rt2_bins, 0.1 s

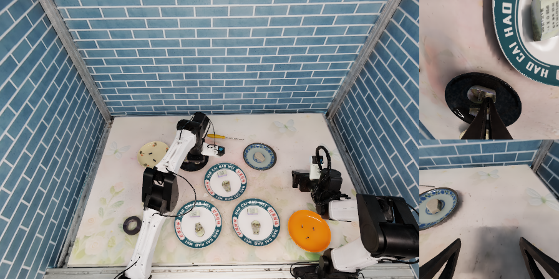R 364 -357 48, 85 -5 -52, -8 -100 -3, 93. L 490 80 43, 14 -6 -99, -98 16 -15, 4. Camera -78 74 899, 61 -5 -79, -10 -99 -1

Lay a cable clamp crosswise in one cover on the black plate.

0 128 128 128 128 128 128 0 128 128 128 128 128 128 255
